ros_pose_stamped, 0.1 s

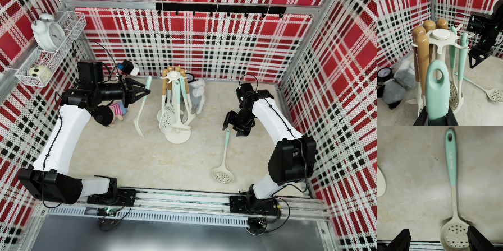R 280 -203 153, 5 24 -97, -29 -93 -24, 61. L 297 145 370, 43 -84 -31, -89 -46 1, 19. Camera -196 -35 885, 56 3 -83, 6 -100 1
right_pose: {position: {x: 0.2800, y: -0.2027, z: 0.1527}, orientation: {x: -0.981, y: 0.147, z: -0.009, w: 0.123}}
right_gripper: {position: 0.0605}
left_pose: {position: {x: 0.2966, y: 0.1452, z: 0.3699}, orientation: {x: 0.694, y: -0.418, z: 0.499, w: 0.308}}
left_gripper: {position: 0.0187}

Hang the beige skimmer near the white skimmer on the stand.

right_pose: {position: {x: 0.2828, y: -0.2085, z: 0.1351}, orientation: {x: -0.990, y: 0.118, z: -0.015, w: 0.073}}
left_pose: {position: {x: 0.3006, y: 0.1363, z: 0.3721}, orientation: {x: 0.694, y: -0.419, z: 0.500, w: 0.306}}
left_gripper: {position: 0.0000}
